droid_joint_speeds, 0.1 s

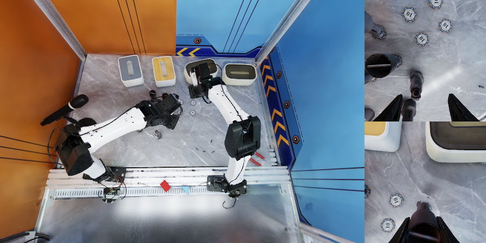R joints 24 120 99 -45 -2 1, 459 -103 107, 38 19 -90, 40 -92 -3, 36. L joints -47 101 79 -46 -2 -25, 281 10 121, 29 -24 -93, -39 -91 12, 61. Camera 15 -35 849, 34 -2 -94, 9 -99 5

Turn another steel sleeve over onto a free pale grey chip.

[0.01, 0.04, 0.06, -0.08, -0.02, 0.03, 0.75, -0.01, 0.03, 0.04, -0.03, -0.01, 0.01, 0.33]
